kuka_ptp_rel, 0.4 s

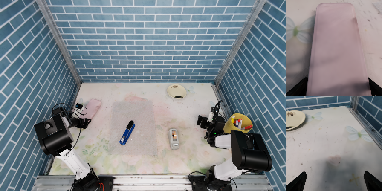R joints -10 89 20 42 2 1, 366 -374 59, 86 -19 -47, -21 -98 0, 93. L joints 34 109 54 -6 35 43, 385 450 20, 66 -25 -71, -33 -94 2, 93. Camera -131 50 887, 64 0 -77, 0 -100 0

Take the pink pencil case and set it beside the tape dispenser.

L: PTP_REL {A1 -0.03, A2 -0.11, A3 -0.27, A4 0.23, A5 -0.01, A6 -0.04}
L: GRIP(93.4)
